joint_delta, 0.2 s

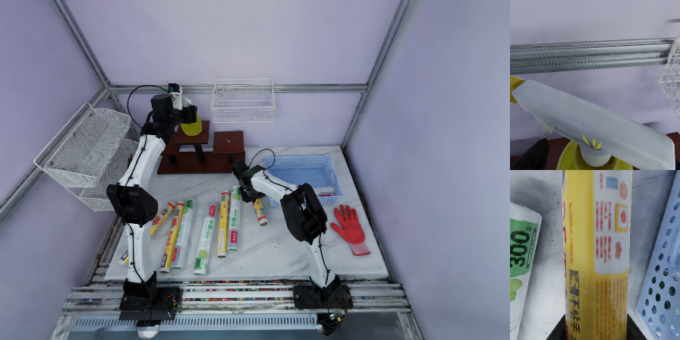R joints 36 121 95 -51 15 18, 392 -67 70, 32 -7 -95, 25 -96 16, 37. L joints -8 130 140 -26 0 0, 648 217 358, 95 -13 -30, -13 -99 0, 80. Camera -119 -71 884, 63 0 -78, -1 -100 -1

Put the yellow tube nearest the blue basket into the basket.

R501455577404506500463 L499427393533498499501
